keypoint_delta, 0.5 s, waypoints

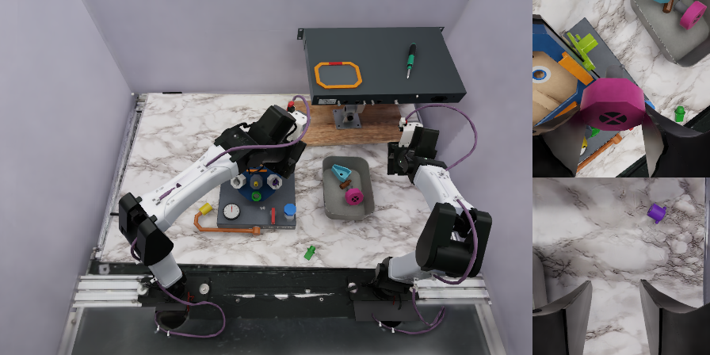R 436 850 530, 15 73 67, 99 -15 -6, 49. L 52 710 451, 47 74 48, 77 -8 -63, 54. Camera 956, 0 87 49, 100 -1 0

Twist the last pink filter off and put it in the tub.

R538561560552480523544501460 L602556534491511477553478490
